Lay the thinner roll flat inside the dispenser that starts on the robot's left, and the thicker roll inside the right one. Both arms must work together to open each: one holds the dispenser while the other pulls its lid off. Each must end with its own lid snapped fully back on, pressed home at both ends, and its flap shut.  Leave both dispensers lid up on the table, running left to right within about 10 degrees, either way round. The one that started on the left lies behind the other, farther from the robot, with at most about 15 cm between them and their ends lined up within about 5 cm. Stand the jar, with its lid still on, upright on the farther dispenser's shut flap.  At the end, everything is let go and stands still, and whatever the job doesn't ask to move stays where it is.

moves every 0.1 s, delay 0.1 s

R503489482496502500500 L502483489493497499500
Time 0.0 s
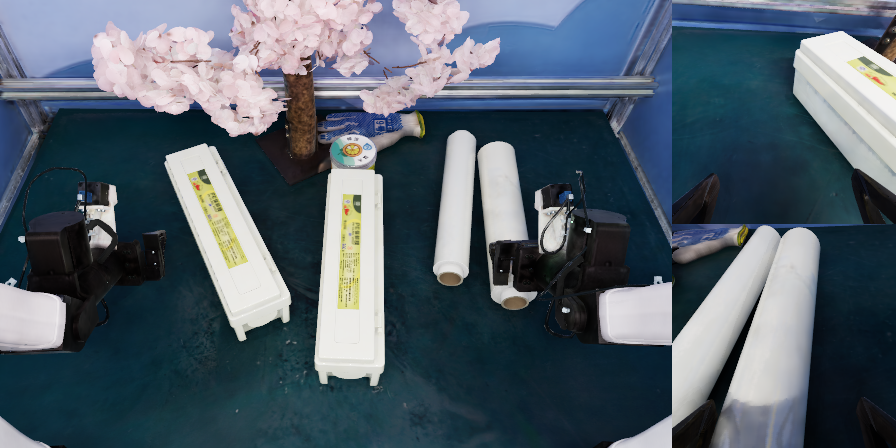C551 R567670377489558581599506510096 L416667380506548588600494497097

R506478464491504500500 L504465478487494498500
R501466460495506499500 L509460477484492497500
R496464466499508499500 L513469481482491497500
R493476471499509499500 L514498478476490497500
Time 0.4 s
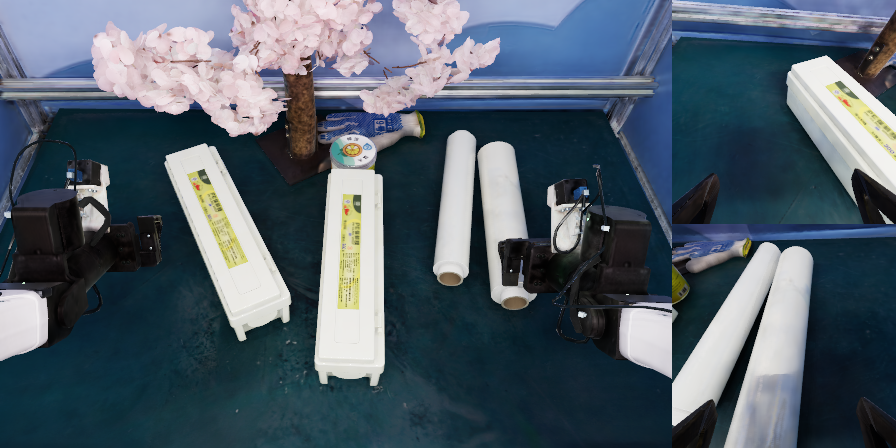C551 R567656369492555583600505506096 L420650378504550587600492500097

R481493471497507500500 L515518475471489497500
R475500472498507500500 L516515477474488497500
R472504474499507500500 L517507484478488498500
R473504477499507500500 L517505487480488498500
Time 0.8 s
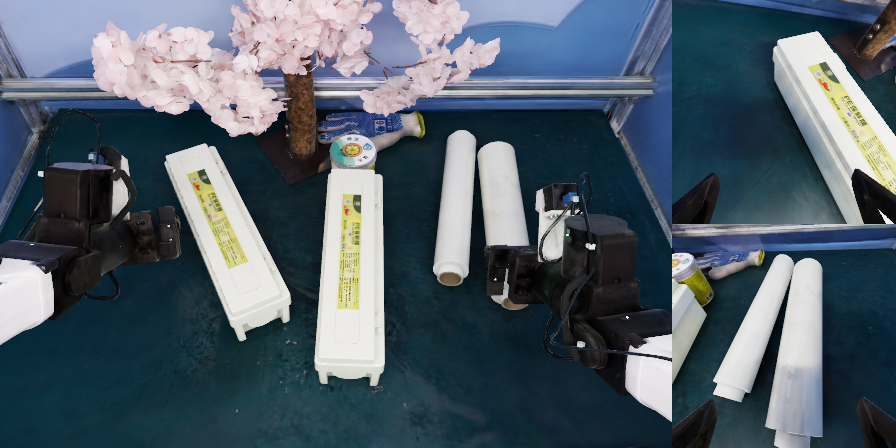C551 R556654360491556583600505507096 L428653373502569572599490507097

R475500480501508500500 L517506487480488499500
R474497481503508500500 L517505487481487499500
R486497487503509501500 L510504489485489500500
R487496487503509501500 L509504489486489500500
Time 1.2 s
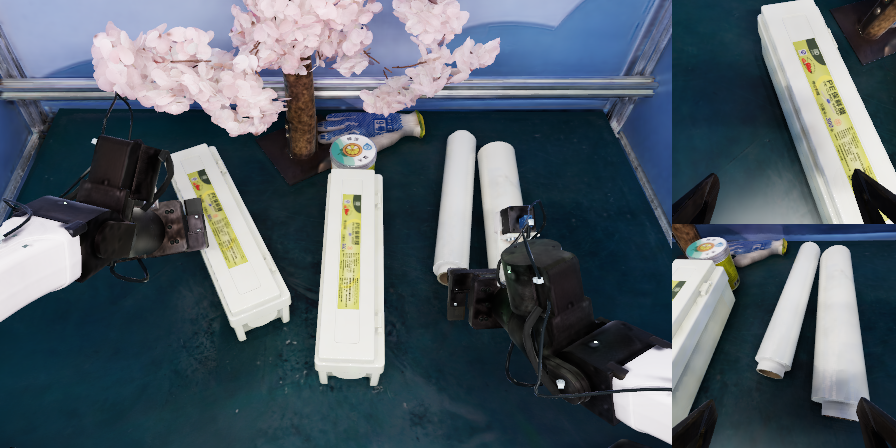C551 R543654353489556582599504510096 L436653371499580560598489516097

R484497487503508501500 L510503488485489500500
R472498482503505501500 L516501490484490500500
R479496488503505501500 L513500491487492500500
R480491490504506502500 L512501488486491500500
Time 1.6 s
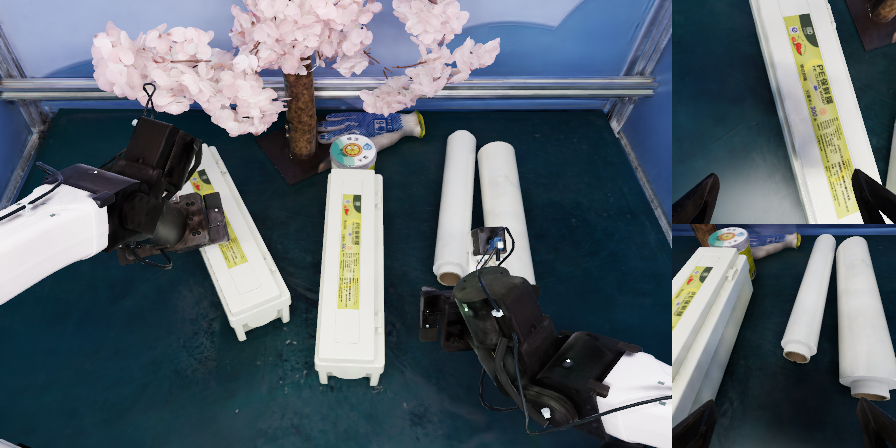C551 R534657346489557582599503511096 L443653370498587550597489523097

R475486491505506502500 L512503486484490501500
R466486487505504502500 L517502486483490500500
R474487490504505503500 L513502487485491501500
R478488490504506502500 L512503485484491501500
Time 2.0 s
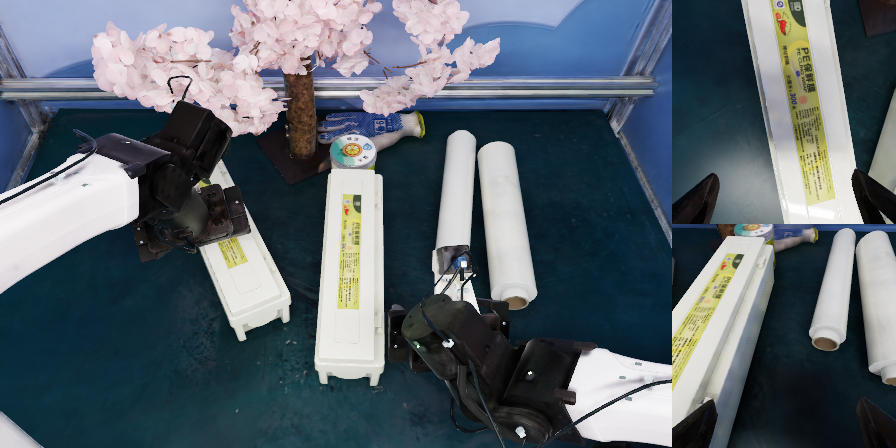C551 R525657342488556582599502512096 L448653369497591540595491529097

R476489489504505502500 L515503484483491500500
R467490485504503501500 L520503485482491499500
R476491489504504501500 L515504484485493499500
R477490489504505501500 L512507485485493500500
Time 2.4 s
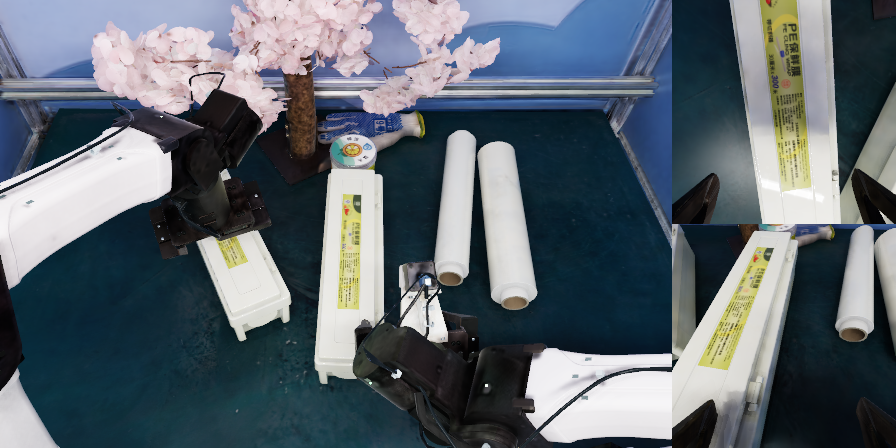C551 R514657336487556582599502514096 L456654368496596528593493537097

R475490488505504500500 L512510485484493500500
R467490484505503500500 L516512488484493500500
R477491489504503500500 L512511489487495500500
R478490490504504500500 L504507487490496501500
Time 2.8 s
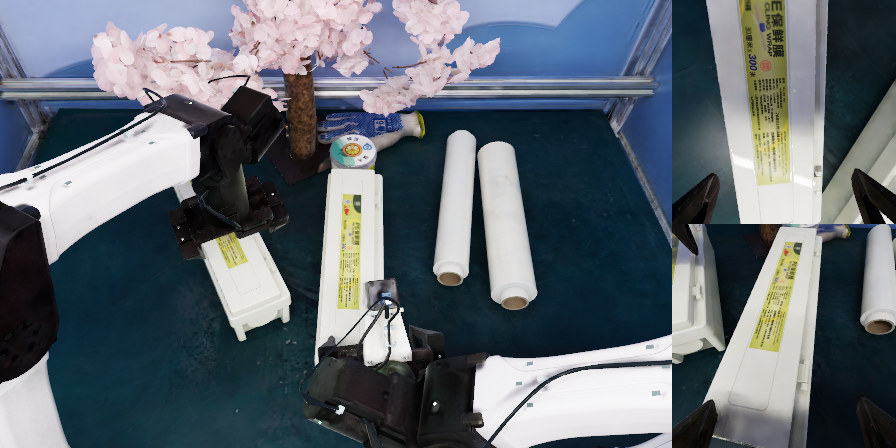C551 R503657330486556582599502515096 L461657368497598518591495542097

R476490489505503500500 L498502488493497502500
R466491484505501499500 L498499491494498502500
R474492487505501499500 L498499492495499502500
R475493489505502499500 L498500493496499502500
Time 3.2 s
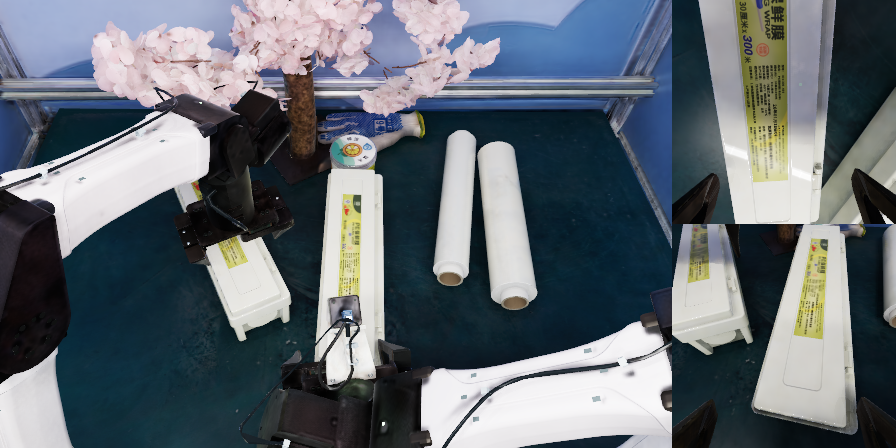C551 R493657325485555582599502517096 L461657366497599515590496543097

R473493490505502500500 L498502493496499502500
R465494488505501500500 L498502494497499501500
R474494491505501500500 L499501497
R475497492505501499500
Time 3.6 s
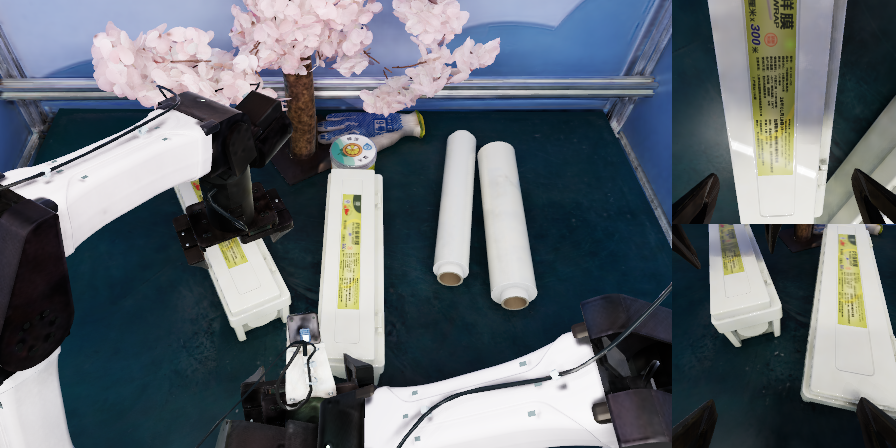C551 R482658320483555582598503518096 L460657364495599511590499544097

R475500493505502498500
R477500494505502498500
R479501495505501499500
R485500497505501499500
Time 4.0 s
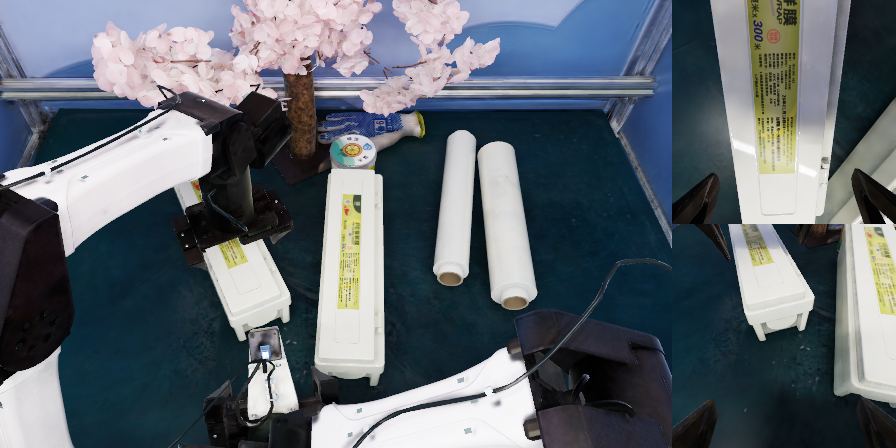C551 R474660318483555582598503518096 L460657364495599511590499545097

R484499498505502499500
R488497499505502499500
R490497499505501499500
R493496499505501498500
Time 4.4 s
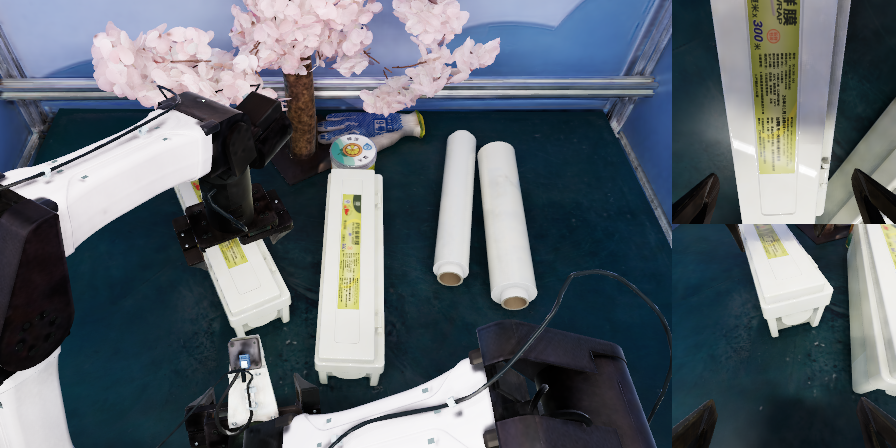C551 R470662317483554582598503518096 L460657364495599511590499545097

R492497499505501498500
R491497499505501498500
R492498499505501498500
R493497499505501498500
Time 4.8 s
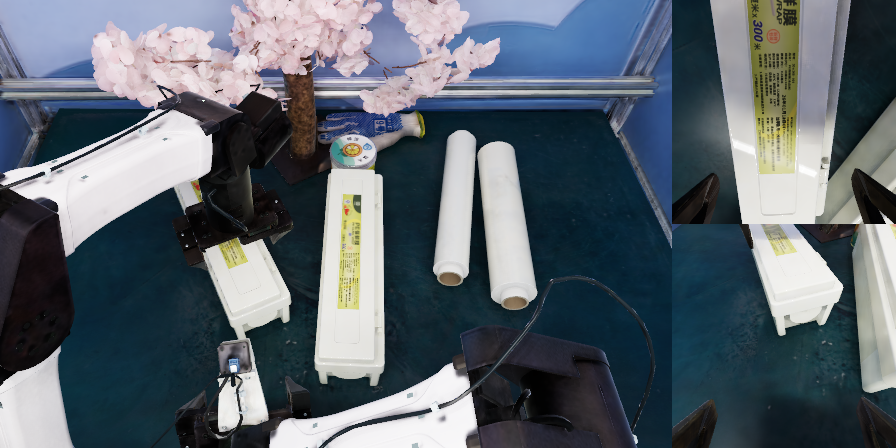C551 R467663316483554582598503518096 L460657364495599511590499545097

R493497499505501499500
R496496500505501499500
R498495501505501499500
R499494501505502498500
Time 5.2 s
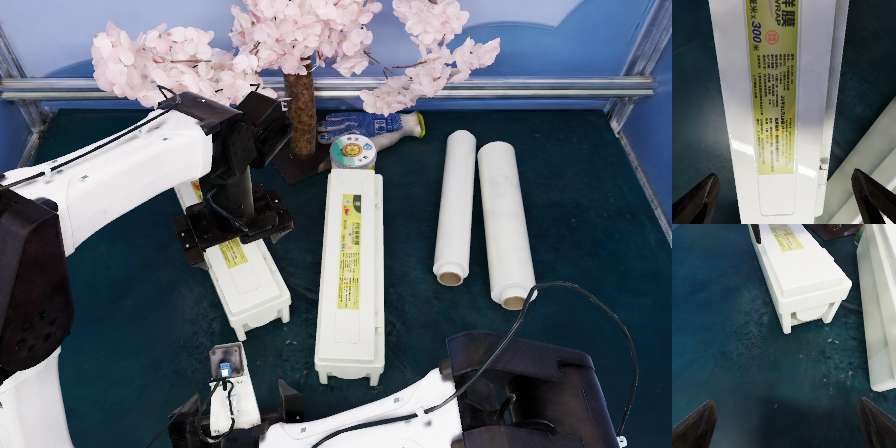C551 R465663316483554582598502518096 L460657365495599511590499545097

R499494501505502498500
R499494501505501498500
R501495501505501498500
R501496501504501499500
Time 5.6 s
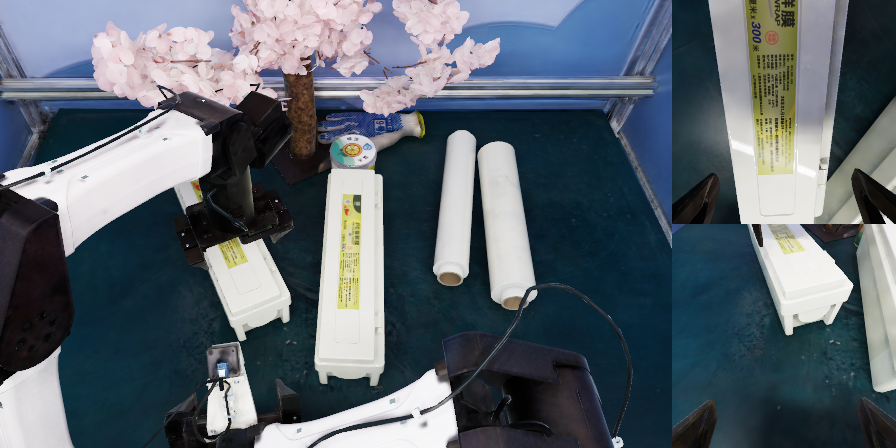C551 R465663316484553583598502518096 L460657365495599512590499545097

R501497501503501499500
R500498501
hold
hold
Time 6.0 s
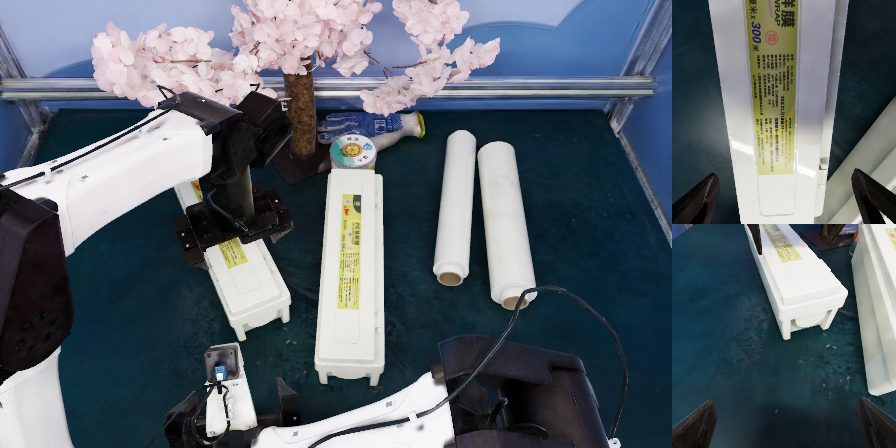C551 R465662316485551585599501517096 L460657365495599512590499545097

hold
hold
L499509500
L497517499500501500500
L496522498
